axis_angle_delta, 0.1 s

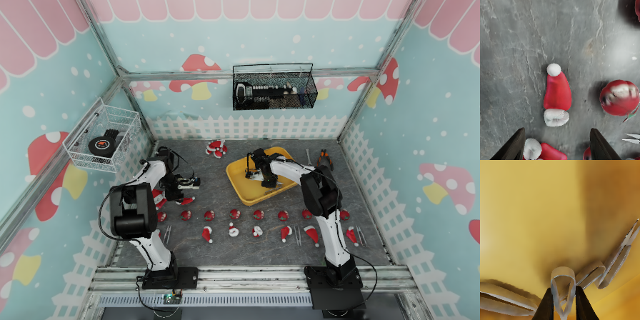R 421 -112 31, 28 -20 -94, 93 -17 31, 19. L 325 318 75, 3 -11 -99, -98 -20 -1, 58. Camera -121 42 884, 63 0 -78, -1 -100 0

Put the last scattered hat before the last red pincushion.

right position: -0.7 0.1 4.9; rotation: 0.72 -0.69 0.03 0.8; gripper: 1.4
left position: 0.2 0.0 0.0; rotation: -0.84 0.26 -0.48 1.7; gripper: 5.8
